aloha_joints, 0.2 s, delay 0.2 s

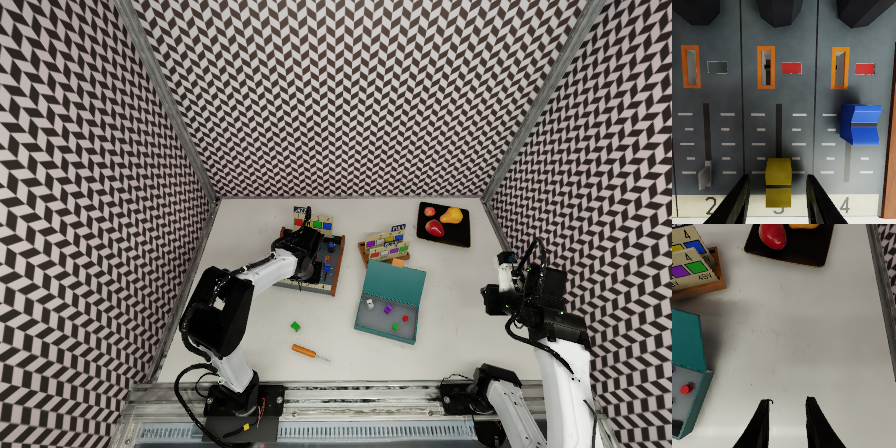R joints -18 40 44 -53 -12 -14, 215 -334 187, 65 0 -76, 0 -100 0, 24. L joints -26 98 61 -33 -6 -15, 341 156 58, 34 -7 -94, -18 -98 0, 39. Camera -123 71 879, 64 0 -77, -1 -100 0
[-0.452, 1.710, 1.073, -0.582, -0.105, -0.256, 0.43, -0.306, 0.695, 0.767, -0.933, -0.214, -0.241, 0.27]

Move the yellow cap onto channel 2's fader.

[-0.451, 1.710, 1.071, -0.580, -0.105, -0.255, 0.00, -0.306, 0.695, 0.767, -0.933, -0.214, -0.241, 0.27]
